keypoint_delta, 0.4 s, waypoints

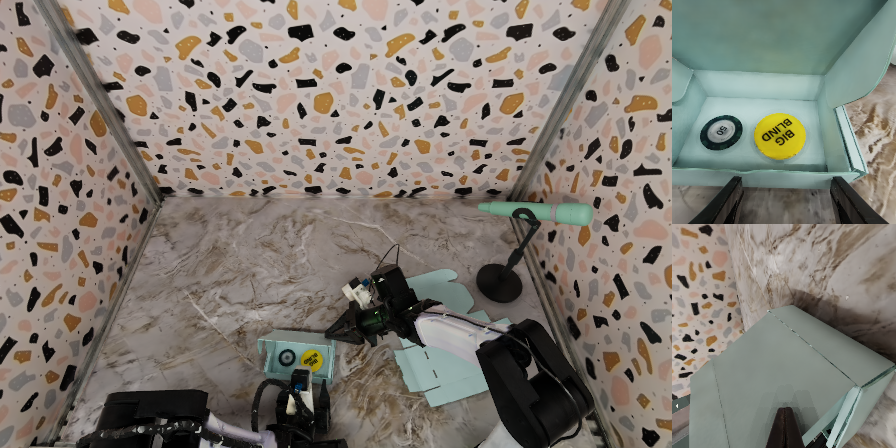R -18 764 329, -87 49 -4, 49 87 -5, 0. L -65 829 239, 10 42 90, 99 -6 -9, 59. Camera 859, -1 76 65, 100 1 0

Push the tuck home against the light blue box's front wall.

R486517470522540515529536514 L500500500505499500496500500
